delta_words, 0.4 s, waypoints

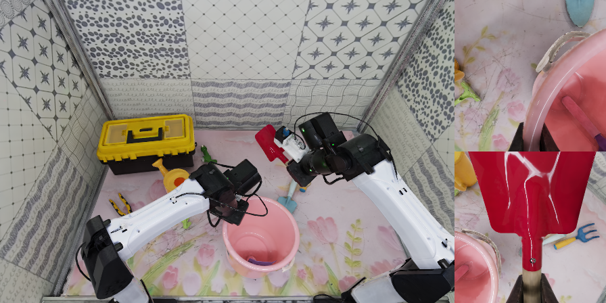R 185 590 417, -23 85 47, 74 -15 65, 18. L 10 699 334, 12 97 22, 88 0 -48, 16. Camera 889, 0 78 63, 100 0 0

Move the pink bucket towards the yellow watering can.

R left 25 up 2 near 7 tipaway 2 ccw 1 tipleft 1 close 18 L left 34 up 29 away 98 tipaway 2 ccw 15 tipright 4 close 16
